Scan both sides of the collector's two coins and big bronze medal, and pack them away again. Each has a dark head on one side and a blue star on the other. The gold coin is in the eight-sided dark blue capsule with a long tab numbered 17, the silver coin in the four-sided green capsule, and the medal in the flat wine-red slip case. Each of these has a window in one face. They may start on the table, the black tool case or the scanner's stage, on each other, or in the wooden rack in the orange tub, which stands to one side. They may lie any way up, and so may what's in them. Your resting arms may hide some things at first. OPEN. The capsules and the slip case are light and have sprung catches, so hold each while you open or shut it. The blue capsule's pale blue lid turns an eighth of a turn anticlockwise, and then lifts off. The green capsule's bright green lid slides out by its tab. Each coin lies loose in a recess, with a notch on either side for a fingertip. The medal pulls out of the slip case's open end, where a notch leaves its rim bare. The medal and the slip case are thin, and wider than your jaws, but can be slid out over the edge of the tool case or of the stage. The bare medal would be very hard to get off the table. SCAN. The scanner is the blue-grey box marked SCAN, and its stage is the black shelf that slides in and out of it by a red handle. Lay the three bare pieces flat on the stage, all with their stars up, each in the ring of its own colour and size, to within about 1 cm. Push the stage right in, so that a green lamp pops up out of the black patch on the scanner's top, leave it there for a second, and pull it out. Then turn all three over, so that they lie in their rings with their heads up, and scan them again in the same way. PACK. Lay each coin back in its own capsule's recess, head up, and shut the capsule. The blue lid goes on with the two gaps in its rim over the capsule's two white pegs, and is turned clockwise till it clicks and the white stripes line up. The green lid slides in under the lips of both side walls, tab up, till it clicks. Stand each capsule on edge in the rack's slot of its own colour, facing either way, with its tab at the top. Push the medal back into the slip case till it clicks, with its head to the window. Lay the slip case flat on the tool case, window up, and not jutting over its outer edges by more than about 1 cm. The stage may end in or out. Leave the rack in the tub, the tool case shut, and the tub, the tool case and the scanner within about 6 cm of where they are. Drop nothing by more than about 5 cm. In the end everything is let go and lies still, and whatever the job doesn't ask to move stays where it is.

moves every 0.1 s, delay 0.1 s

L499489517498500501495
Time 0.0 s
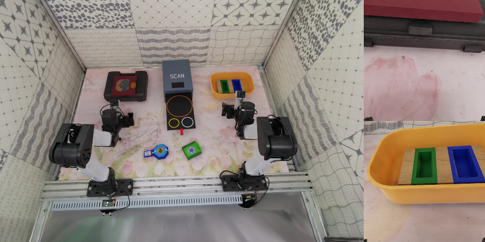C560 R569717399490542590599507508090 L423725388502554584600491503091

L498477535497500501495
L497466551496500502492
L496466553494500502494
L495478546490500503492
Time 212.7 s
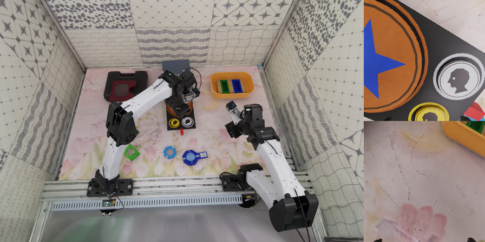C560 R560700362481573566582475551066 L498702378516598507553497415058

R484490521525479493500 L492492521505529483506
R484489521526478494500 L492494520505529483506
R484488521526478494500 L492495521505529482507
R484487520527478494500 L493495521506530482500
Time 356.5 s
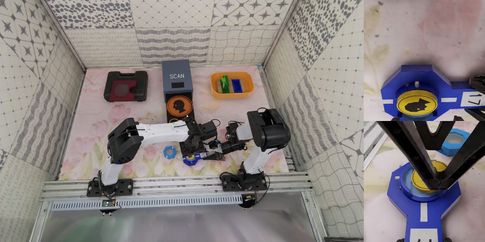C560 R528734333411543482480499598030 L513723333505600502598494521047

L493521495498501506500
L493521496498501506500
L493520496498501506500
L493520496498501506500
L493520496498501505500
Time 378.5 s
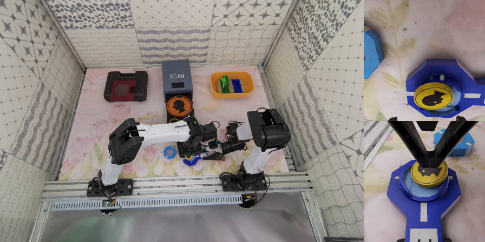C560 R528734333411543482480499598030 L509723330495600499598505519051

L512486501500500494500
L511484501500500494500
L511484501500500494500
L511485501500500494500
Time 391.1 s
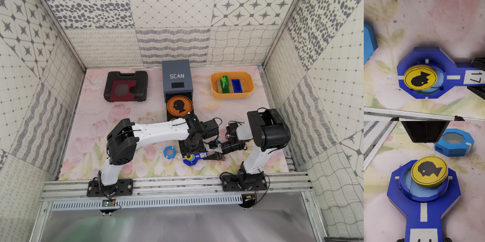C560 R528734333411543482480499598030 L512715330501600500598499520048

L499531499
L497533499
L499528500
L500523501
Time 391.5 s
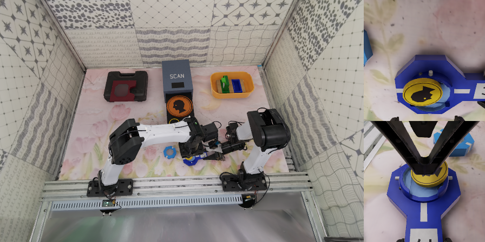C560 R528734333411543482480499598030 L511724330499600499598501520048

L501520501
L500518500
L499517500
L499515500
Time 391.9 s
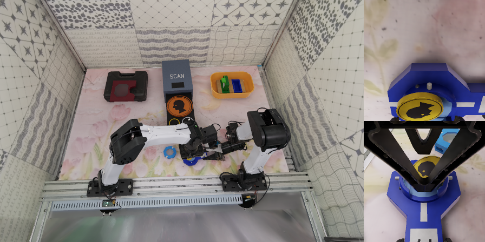C560 R528734333411543482480499598030 L511727330500600500598500520048

L498512499
L498509499
L498504499
L498500499500500500500
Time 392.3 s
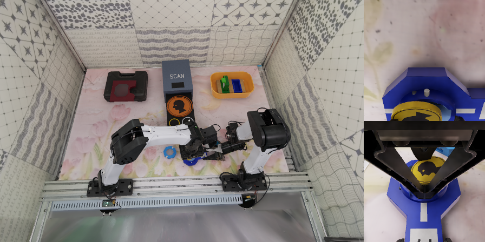C560 R528734333411543482480499598030 L512728330500600500598500520048

L498500499
L498500500
L498500500
L498500500
L498500499
L498500499
L498500499
L498500500
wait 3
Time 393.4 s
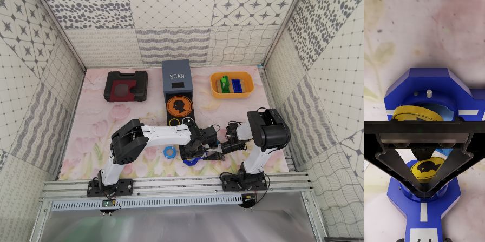C560 R528734333411543482480499598030 L511729330500600500598500520048

hold
L501498500
L501498500
L501498500
L501498500
L501498500
hold
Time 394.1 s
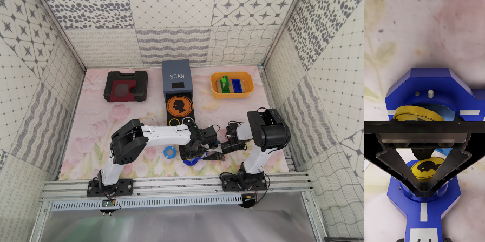C560 R528734333411543482480499598030 L511729330500600500598500520048

hold
hold
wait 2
L500503500
L499506500
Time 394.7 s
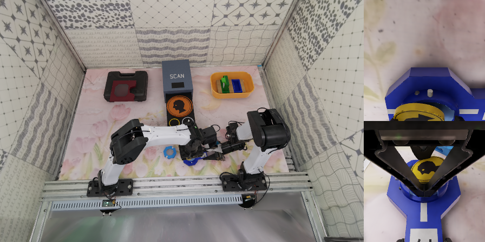C560 R528734333411543482480499598030 L511729330500600500598500520048

L499508500500500501500
L500509500
L501509500
L501509501
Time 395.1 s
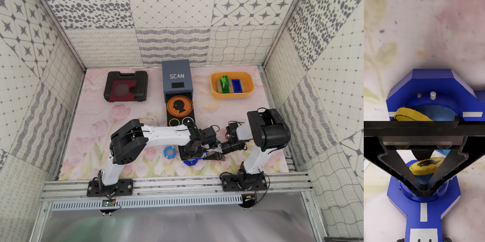C560 R528734333411543482480499598030 L511730330500600500598500520048

L501509501
L502506501
L502504501500500499500
L502504501500500499486
L502504501500500499486
L504504500500500499491
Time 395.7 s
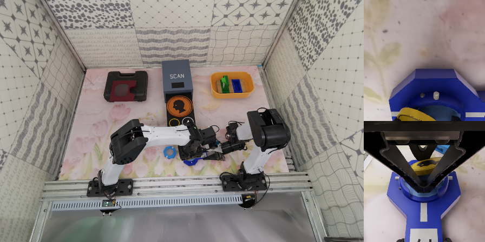C560 R528734333411543482480499598030 L510729329499600500598502519036

L506505500
L505504500
L505504501
L505504501
L505504501
L505504501
L505504501
L505504501
L505504501
L505504501
L505504501
L505503501500500499506
L505502501500500499506
L504501501500500499511
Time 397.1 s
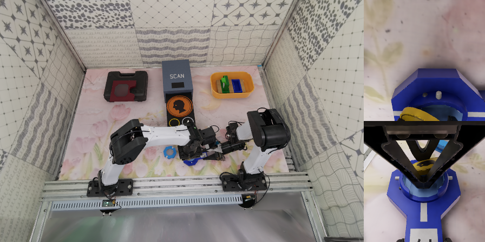C560 R528734333411543482480499598030 L510729329500600500598500520041

L502500500500500500508
L501493500
L499486500
L499476500
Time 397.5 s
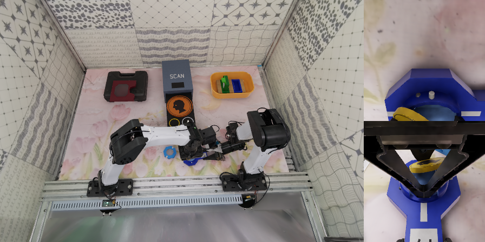C560 R528734333411543482480499598030 L511729330501600500598499520048

L499467500
L494458499
L487453497499500505500
L483465495498500506500
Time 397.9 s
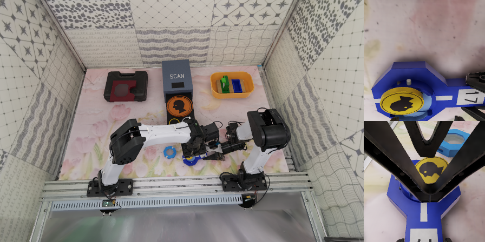C560 R528734333411543482479498598030 L516721331505600502598494520048

L481478495498500506500
L480488494498500506500
L482491494498500506500
L483491494498500506500
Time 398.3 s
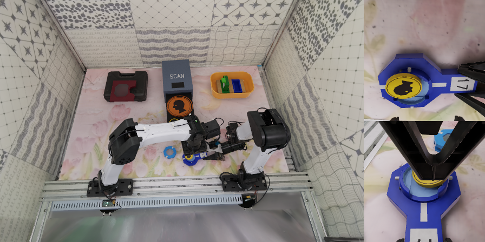C560 R528734333411543482480498598030 L515718331505600501598495520048

L483491495498500506500
L483491495498500506500
L483491495498500505500
L485491495499500505500
L489492496499500503500
L491496497499500503500
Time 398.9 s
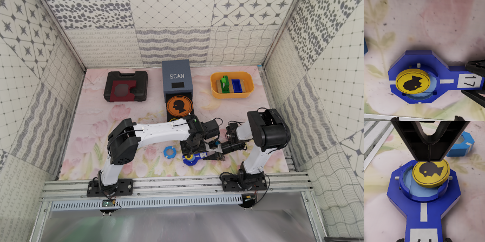C560 R528734333411543482480499598030 L512716330502600500598497520048

L495500499
L498501500
hold
hold
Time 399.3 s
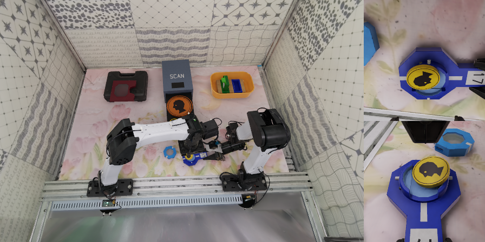C560 R528734333411543482480499598030 L511715330500600500598500520048

L502501500
L502501500
L502501501
L502501501
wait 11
L499515500500501501500
L498525500499501502500
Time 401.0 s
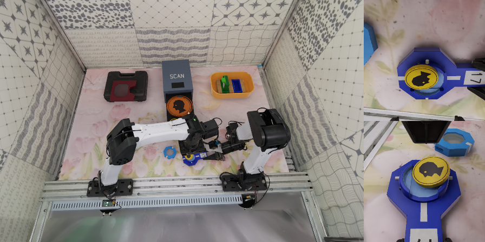C560 R528734333411543482480499598030 L512715330502600500598498520048

L497531500499501503500
L495534499499501504500
L496530498499501503500
L496526499
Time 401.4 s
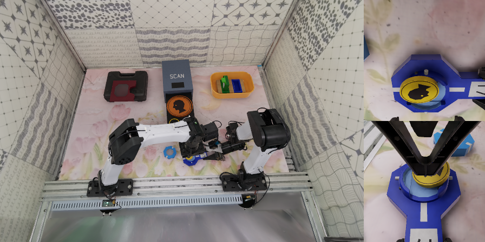C560 R528734333411543482480499598030 L512723330500600500598500520048

L497522499
L496520499
L495519499
L494517498499502502500
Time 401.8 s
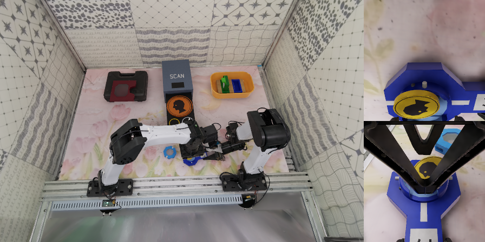C560 R528734333411543482480499598030 L512727330501600500598499520048

L494514498499502503500
L494511498499502503500
L494506499499501502500
L495501499500500501500
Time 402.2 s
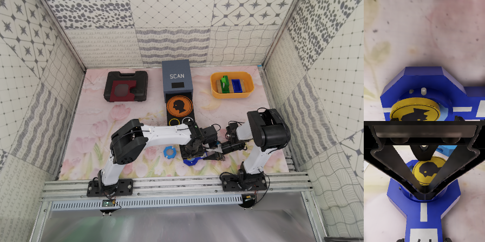C560 R528734333411543482480499598030 L512728330501600500598499519048

L495501499
L495501499
L495501499
L495501499
L495501499
L495501499
L495501499
L497500500
L498499500
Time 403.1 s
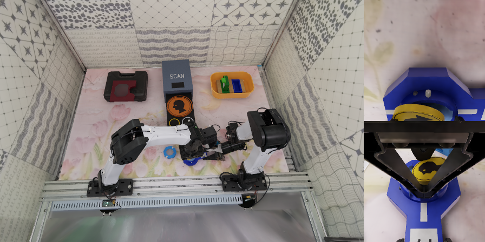C560 R528734333411543482480499598030 L511729330500600499598500519048

L500498500
L500497501
L500497501
L500497501
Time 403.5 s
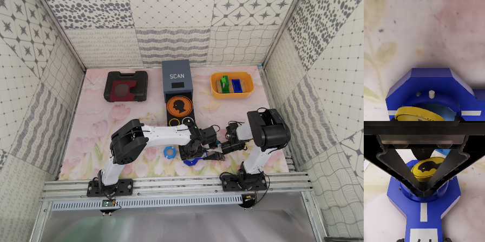C560 R528734333411543482480499598030 L511729330500600499598500519048

L500498501
hold
hold
hold
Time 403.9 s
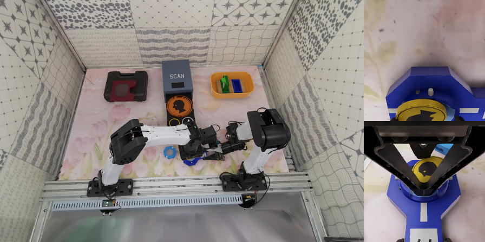C560 R528734333411543482480499598030 L511729330500600500598500519048

L500504500
L499507500
L499509500500500501500
L501508500
L503508500
L502508500
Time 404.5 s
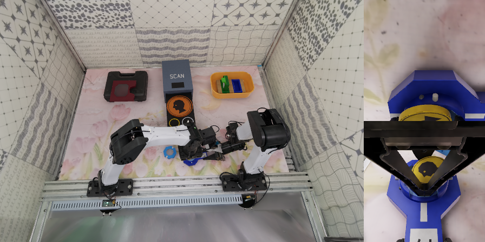C560 R528734333411543482480499598030 L511730330500600500598500519048

L501508499
L501505499
L501502500499500500500
L501502499499500500486
